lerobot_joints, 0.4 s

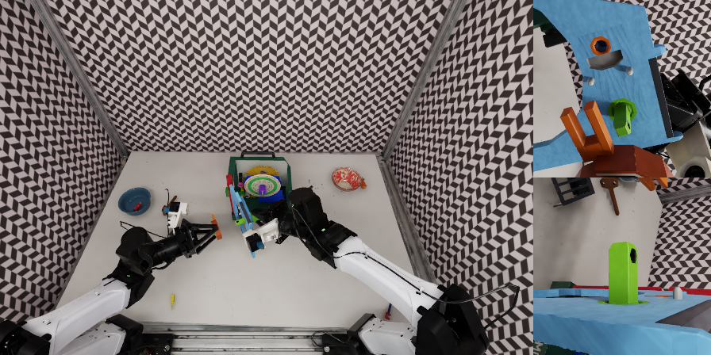R joints 36 72 49 -5 -19 -84, 286 -27 225, 48 76 -45, 46 21 86, 20. L joints -21 59 16 43 44 -74, 239 88 224, 42 -91 0, -24 -11 96, 48. Camera -109 -52 870, 64 0 -77, 0 -100 0
{"right_j1.pos": 36.1, "right_j2.pos": 71.8, "right_j3.pos": 49.2, "right_j4.pos": -4.6, "right_j5.pos": -19.1, "right_j6.pos": -84.0, "right_grip.pos": 21, "left_j1.pos": -20.9, "left_j2.pos": 59.0, "left_j3.pos": 16.1, "left_j4.pos": 43.3, "left_j5.pos": 44.2, "left_j6.pos": -74.0, "left_grip.pos": 51}

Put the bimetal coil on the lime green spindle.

{"right_j1.pos": 36.1, "right_j2.pos": 71.8, "right_j3.pos": 49.2, "right_j4.pos": -4.6, "right_j5.pos": -19.1, "right_j6.pos": -84.0, "right_grip.pos": 0, "left_j1.pos": -25.6, "left_j2.pos": 65.0, "left_j3.pos": 18.8, "left_j4.pos": 46.8, "left_j5.pos": 39.9, "left_j6.pos": -74.9, "left_grip.pos": 6}
